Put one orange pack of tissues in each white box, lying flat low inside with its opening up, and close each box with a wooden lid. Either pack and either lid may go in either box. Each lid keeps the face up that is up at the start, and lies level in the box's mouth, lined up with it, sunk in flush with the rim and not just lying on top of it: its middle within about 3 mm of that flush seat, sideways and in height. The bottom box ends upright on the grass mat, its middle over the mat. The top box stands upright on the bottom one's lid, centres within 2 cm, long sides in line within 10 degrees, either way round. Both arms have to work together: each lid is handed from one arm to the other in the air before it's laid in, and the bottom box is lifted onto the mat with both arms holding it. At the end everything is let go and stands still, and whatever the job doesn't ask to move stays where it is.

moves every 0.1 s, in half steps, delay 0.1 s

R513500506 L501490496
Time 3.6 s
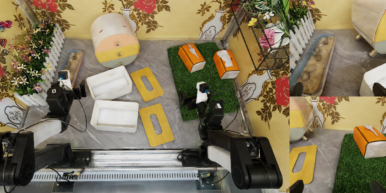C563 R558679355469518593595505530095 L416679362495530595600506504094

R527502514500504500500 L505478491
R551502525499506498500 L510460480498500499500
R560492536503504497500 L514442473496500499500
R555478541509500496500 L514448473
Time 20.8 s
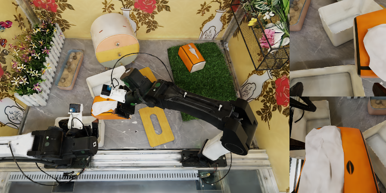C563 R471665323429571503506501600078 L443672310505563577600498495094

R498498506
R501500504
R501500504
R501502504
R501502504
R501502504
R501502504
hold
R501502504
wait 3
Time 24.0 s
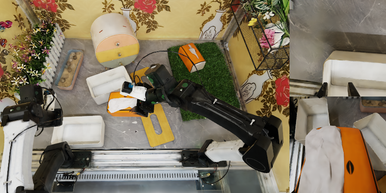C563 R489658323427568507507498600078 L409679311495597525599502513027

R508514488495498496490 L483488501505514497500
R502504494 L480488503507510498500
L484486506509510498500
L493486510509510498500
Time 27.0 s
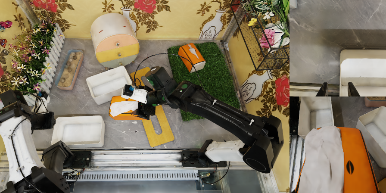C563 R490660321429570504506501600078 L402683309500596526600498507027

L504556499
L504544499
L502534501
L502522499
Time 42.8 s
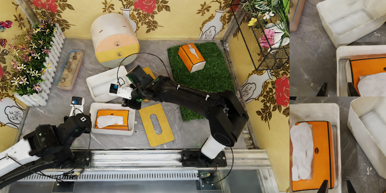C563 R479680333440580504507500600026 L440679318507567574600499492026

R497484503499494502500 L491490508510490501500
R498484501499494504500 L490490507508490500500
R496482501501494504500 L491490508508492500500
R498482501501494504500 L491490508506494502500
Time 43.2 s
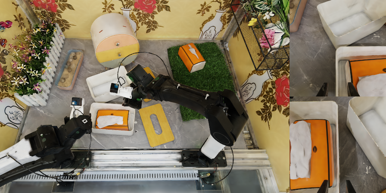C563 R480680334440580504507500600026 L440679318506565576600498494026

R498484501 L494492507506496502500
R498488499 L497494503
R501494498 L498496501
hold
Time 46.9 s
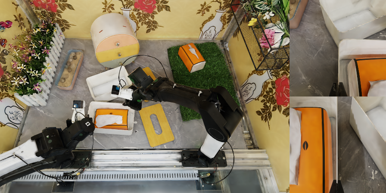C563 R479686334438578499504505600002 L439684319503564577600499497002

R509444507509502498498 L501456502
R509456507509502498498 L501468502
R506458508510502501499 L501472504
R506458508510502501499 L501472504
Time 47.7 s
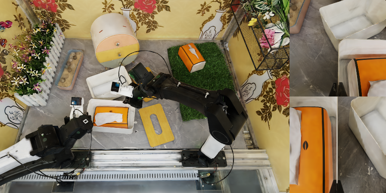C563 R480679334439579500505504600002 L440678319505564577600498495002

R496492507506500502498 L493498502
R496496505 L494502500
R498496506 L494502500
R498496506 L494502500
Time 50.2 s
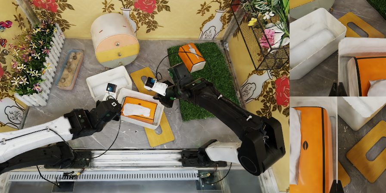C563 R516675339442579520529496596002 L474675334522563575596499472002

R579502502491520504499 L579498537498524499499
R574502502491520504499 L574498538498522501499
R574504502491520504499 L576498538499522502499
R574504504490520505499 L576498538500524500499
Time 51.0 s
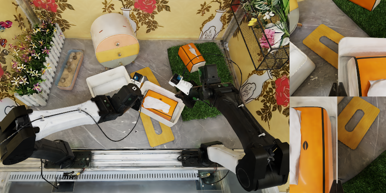C563 R541674342447579532548496588002 L498674345537563568588499453002

R569506505492520506499 L578500541499524502499
R571508506492520506499 L580500541500524500499
R569506507492520506499 L578500541500524500499
R569506507494520507499 L577500543500524500499
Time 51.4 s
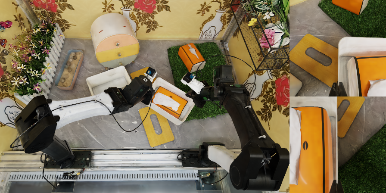C563 R553674343451579537557497582002 L511674351544564563582499443002

R568504511494520507499 L577498543502524501499
R567502513494520507499 L577496545502522501499
R566502515494520507499 L577496545500522500499
R568498515496520507499 L580492548502522501499
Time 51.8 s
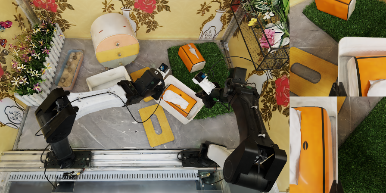C563 R565675344455579542566497575002 L524675357551565557575499434002

R562498516496518507499 L575492544502520499499
R564500516496518507499 L575494544502520499499
R563502518496518507499 L575496544502520499499
R548502516496514507499 L559494535502516499499
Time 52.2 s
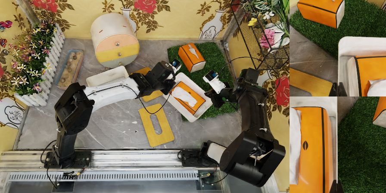C563 R576675346460579547574498568002 L536675363556565551568499427002

R546504515498514508499 L555496534503516497499
R546506515498514508499 L557498535505516497499
R549514516498514508499 L560504538505516497499
R545520517500512508499 L556512537505516495499
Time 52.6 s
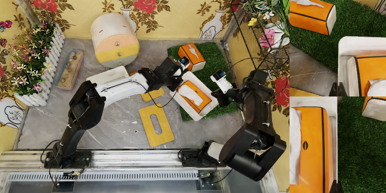C563 R582676346463579548578498563002 L544676366559566546563498423002

R529530516500508508499 L535522529505510497499
R516536515500506508499 L524526524507508496499
R509532513500504508499 L513520520507506498499
R507532512502504509499 L510522517507506496499
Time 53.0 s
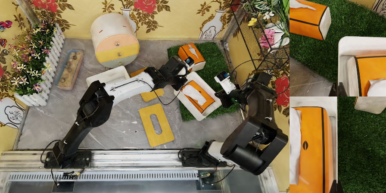C563 R588679347465580550580498559002 L551679368561566543560498420002

R505530512502504509499 L510520517507506496499
R504532509502504507499 L508522515507506496499
R505526510500502506499 L508518515507504496499
R505524512500502506499 L508516515507504496499
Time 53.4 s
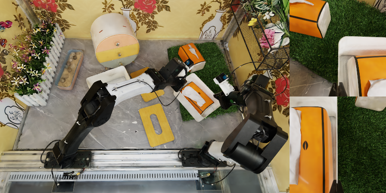C563 R588683347465579550581499559002 L551683369561567543559498420002

R505524512500502506499 L508516515508504494499
R504528509500502506499 L508520515507504496499
R504526509500504508499 L506516514505504495499
R504524509500504508499 L506516514505504495499
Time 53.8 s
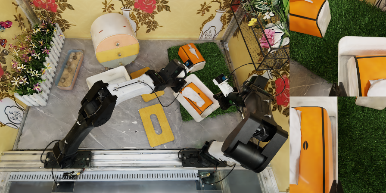C563 R588685347465579550581498559002 L551685369561566543559498420002

R504526509500504508499 L506518514505504495499
R504526509500502508499 L506516514505504495499
R504524509500502508499 L506516514505504495499
R504524509500504508499 L506516514505504495499
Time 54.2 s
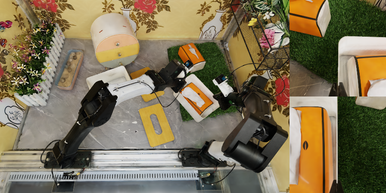C563 R588685347465579550581498559002 L551685369561566543559498420002

R504524509500504508499 L506514514505504495499
R504524509500504508499 L507514512505504497499
R502522507500502508499 L507512512505504497499
R502520507500502506499 L505510512504504499499
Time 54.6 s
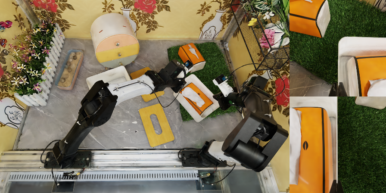C563 R588686348465579550581498559002 L551686369562565543559498419002

R502518507500502506499 L504510509
R500518506 L502508509
R500518506 L500508506
R498518508 L498508506
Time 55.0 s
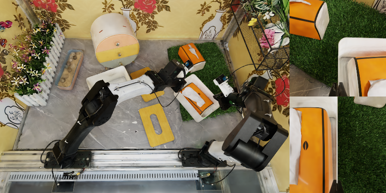C563 R589686348465579551582499557002 L552686370564564543557497418002

R498518508 L496508505
R498518508 L497508503
R498516508 L495508503
R498516508 L495506503
R498516508 L495508503
R496516507 L495506503
R498516508 L495506503
R498516508 L495506503
R498516508 L495506503
R496514507501498504524 L495506503501498502525
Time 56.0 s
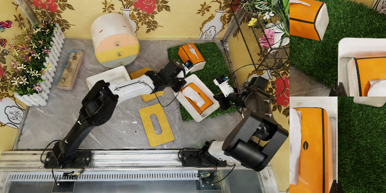C563 R589686348465579551582500557002 L553686370564563543557498418002

R496512507501498504524 L495506503501498502525
R493510502498498506518 L497500497498496501518
R482504491494498513500 L501498482492498500500
R480496490492498514500 L501492482491498502500
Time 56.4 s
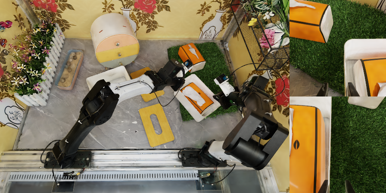C563 R591687350469579553582493557025 L552687373564562546557502418026

R480488490492500514500 L501484482491498502500
R477460493492500514500 L504454487491498502500
R474432497492500514500 L510426488492498500500
R473412499494500515527 L507400481493498496505
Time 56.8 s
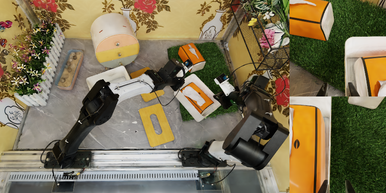C563 R592685350470579553581493558026 L551686373561565545558503418026

R470404496493500517527 L506378473496496491505
R463424485490500520524 L491386450497486489511
R457446475487502525510 L478384431498476485508
R454472470484502527506 L486376434502478480500
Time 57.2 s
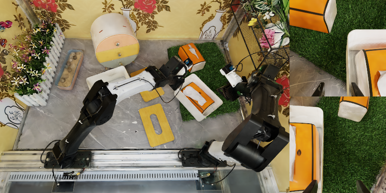C563 R594672354473578556581487558058 L547686370553572544561503421037

R458480473485502525500 L486374432503470476508
R461480476487500523500 L481394436501462475508
R464478481490500522500 L478412446500464477505
R464482481492500521500 L478416440500460477509
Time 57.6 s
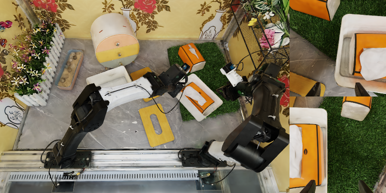C563 R593670352471580553581490558061 L542682359545575549571503429046

R464486481492500521500 L474414438501456475508
R466486482492500521500 L476414445501460475500
R464488481492500521500 L475418441501456475507
R464488481492500521500 L471426442501452475507
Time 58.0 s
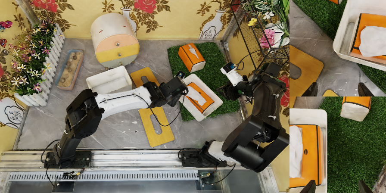C563 R593670352471580553581491557061 L536683349535577554582504442056

R467486484492500521500 L471434448501458475500
R472488488495500517500 L469444441500456477500
R480492490496500513500 L467450441498452477500
R486500492495500509500 L473450451501456475500
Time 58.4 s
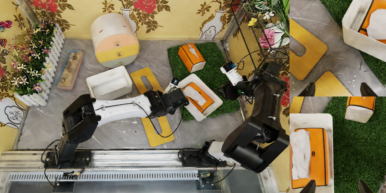C563 R590668351467579552582497557061 L530684341523578559591505458061

R493502496 L470460444498454477500
L466468445498452477500
L472464452500456477500
R503502503 L471476448500454479500
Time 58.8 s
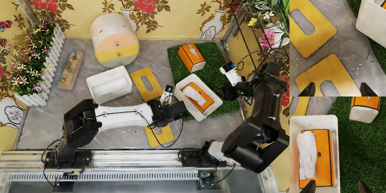C563 R588668350464578551582501557061 L524688332511579560597505476061

R503502503 L470486446497452480500
R503502503 L474490453499456483500
R503502503 L469508448496454486500
R503502503 L467520449495454488500
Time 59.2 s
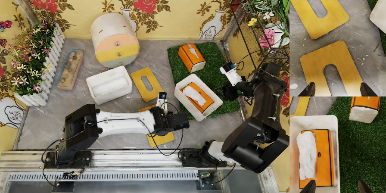C563 R589668350464578551582501557061 L520690325502579561600501494061

R502504501 L470520452496458491500
R502504501 L473516455496460491500
L478508460497464489500
L481504463497468489500
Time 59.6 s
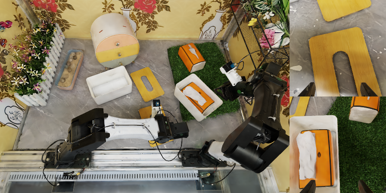C563 R589668350464578551582501557061 L515697319491581558599502512061

L487500465497474489500
L490498468496478491500
L492498471496480493500
L492498471496482493500
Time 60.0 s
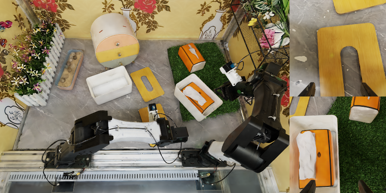C563 R589668350464578550582501557061 L513700316486581557597501522061

L494496469494484492500
L496494470495484490500
L498492472494486492500
L499492475494490492500
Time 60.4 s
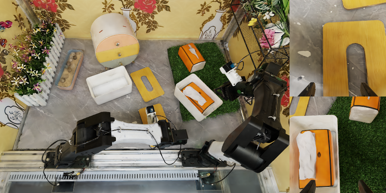C563 R589668350464578550582501557061 L511702314483581556596501528061

L500490477495492495500
L502486480496494493500
L502486480496494493500
L503484482496494493500
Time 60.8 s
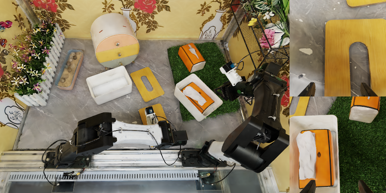C563 R589668350464578550582501557061 L511702314482581555595501530061

L503484482496496493500
L502484484495496495500
L505484489497498495500
L505482495500498494500
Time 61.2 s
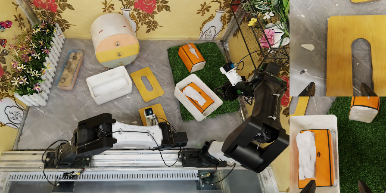C563 R589668350464579550582501557061 L510703311481582554595501532061

L508482500500498494500
L510482503500500494500
L510482503
L506486502
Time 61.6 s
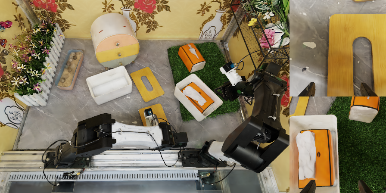C563 R589668350464579550582501557061 L510702311481583553595501533061

L503494503
hold
hold
hold
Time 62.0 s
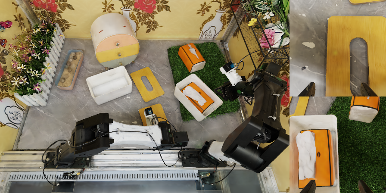C563 R589668350464579550582501557061 L511700311483583553595499533061

L500512500
L500522500
L500540500
L500556500
L496566499
L496570499
L494566500498498506500
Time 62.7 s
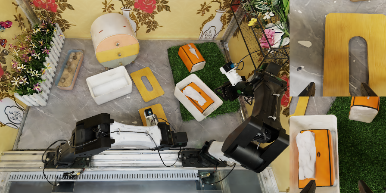C563 R589668350464579550582501557061 L512703311485583553595496532061

L494560500498498506500
L492550500498498506500
L490542497500500506500
L488540497500500508500
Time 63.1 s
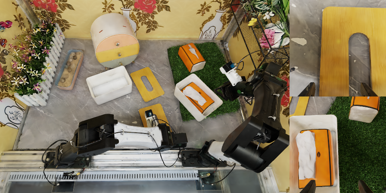C563 R589668350464579550582501557061 L513706311485583553594496532061

L488538499500500508500
L487538501500500508500
L488538499500500508500
L488532499500498506500
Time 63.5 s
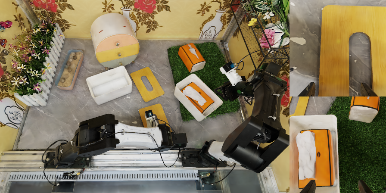C563 R589668350464579550582501557061 L513707311485583553594496532061

L492520500
L498508501500498500469
L498508499500498500469
L502508501498500499483
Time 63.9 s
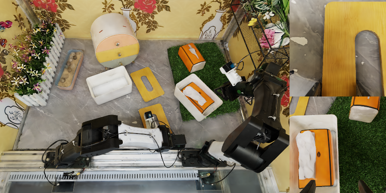C563 R589668350464579550582501557061 L511710311482583553595499532045

L501508498498500499487
L501508498498500499487
L501508498498500499487
L501506498
L501506498
L501492498498502499490
L502478499498504499490
L502460501498516499490
L502440501500528500490
L503430505500544500490
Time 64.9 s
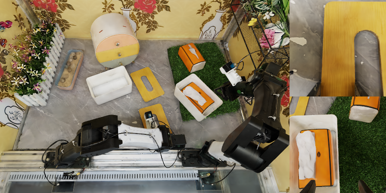C563 R589668350464579550582501557061 L511710311483583554595500531044

L508420509501556498490
L516416515502560494490
L526412520503562490490
L528414527505564489490
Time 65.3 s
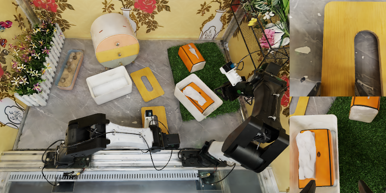C563 R589668350464579550582501557061 L508706310493584554600504507044

L527418529505564489490
R489500488500494500500 L527418529507564490490
R479500479502488501500 L532418528508566488490
R458498457502478501500 L534418526508562488490
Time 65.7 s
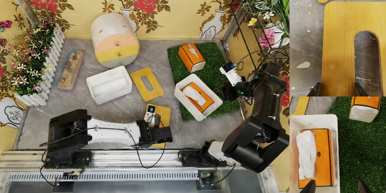C563 R588669350464579550582501558061 L508701313507585552598504479044

R442492442503470503500 L533420524506558485490
R436488440505468505500 L533424522506550485490
R429488436504464507500 L530426519508548486490
R426490431502462509500 L528426518508546486490
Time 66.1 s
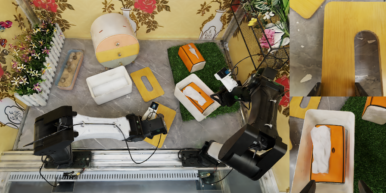C563 R582669343459579546574499567061 L508698316520586547589504455044

R423490428501460511500 L528426518509544484490
R420490423501460511500 L527422520507544483490
R419490421501460511500 L527420520507546481490
R419490421501460513500 L528420518509546482490
